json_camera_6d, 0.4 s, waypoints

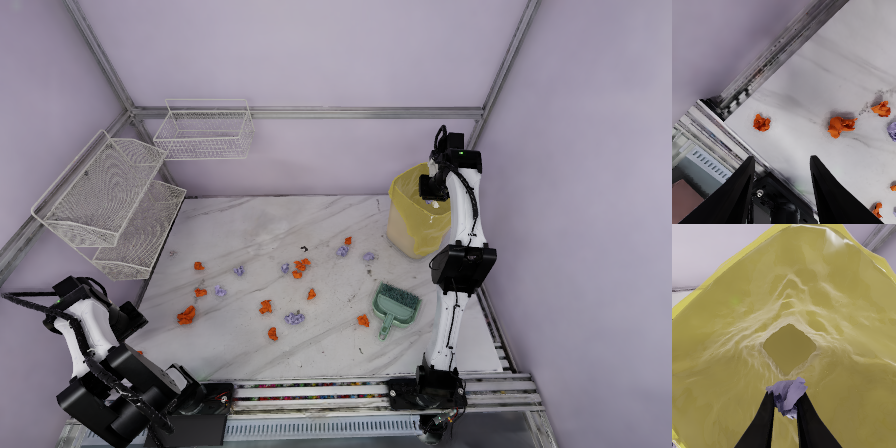R 289 -88 908, -2 23 97, 100 6 0, 19. L -537 284 760, -17 52 84, 65 -58 49, 52. Camera 897, 2 -63 -78
{"right": {"position": [0.289, -0.088, 0.908], "rotation": [0.060, -0.971, 0.232, 0.998, 0.063, 0.005], "gripper": 0.019}, "left": {"position": [-0.537, 0.284, 0.760], "rotation": [-0.742, -0.628, 0.236, 0.649, -0.582, 0.489], "gripper": 0.052}}

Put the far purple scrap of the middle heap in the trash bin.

{"right": {"position": [0.299, -0.005, 1.031], "rotation": [0.099, -0.887, 0.452, 0.995, 0.095, -0.030], "gripper": 0.016}, "left": {"position": [-0.537, 0.284, 0.760], "rotation": [-0.741, -0.628, 0.237, 0.650, -0.582, 0.489], "gripper": 0.052}}
